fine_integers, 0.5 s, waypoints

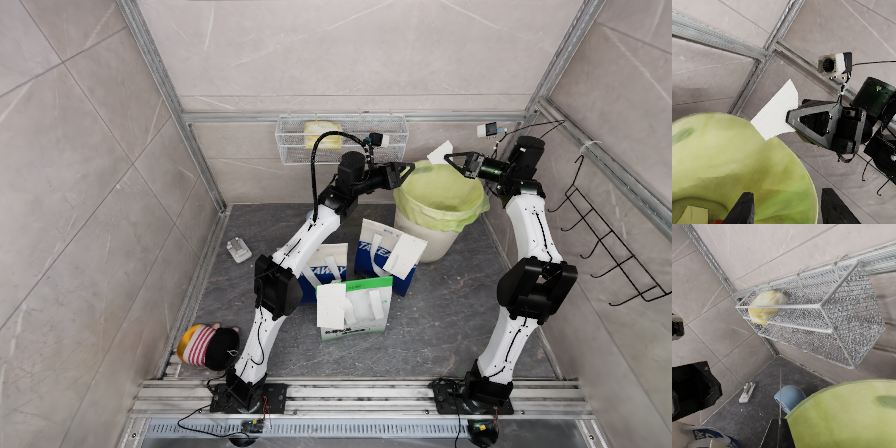R 535 -259 413, 54 84 -5, 72 -49 -49, 0. L 492 -128 412, 44 -90 4, -76 -34 55, 41. Camera -122 62 887, 65 1 -76, 0 -100 -1
53533,-25903,41279,-17180,-4242,-12314,26,49234,-12786,41213,15877,-4329,11240,4061

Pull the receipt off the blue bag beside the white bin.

53542,-25905,41329,-17180,-4242,-12314,4106,49230,-12783,41239,15872,-4330,11244,4132
